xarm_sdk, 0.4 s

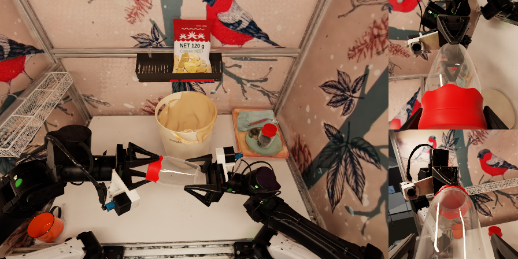R 127 -41 375, 7 96 28, 98 -1 -21, 87. L 133 57 407, 20 -91 -36, -23 32 -92, 66. Camera -127 -40 841, 67 -3 -74, -3 -100 1
right.set_servo_cartesian([127.3, -41.1, 375.0, -37.0, -69.5, -55.3])
right.set_gripper_position(785)
left.set_servo_cartesian([132.6, 57.0, 406.5, -111.4, -8.3, -164.1])
left.set_gripper_position(595)

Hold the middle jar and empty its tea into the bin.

right.set_servo_cartesian([118.5, -100.1, 365.1, -35.6, -69.4, -56.2])
right.set_gripper_position(849)
left.set_servo_cartesian([135.1, 68.0, 392.8, -115.6, -8.6, -160.2])
left.set_gripper_position(231)
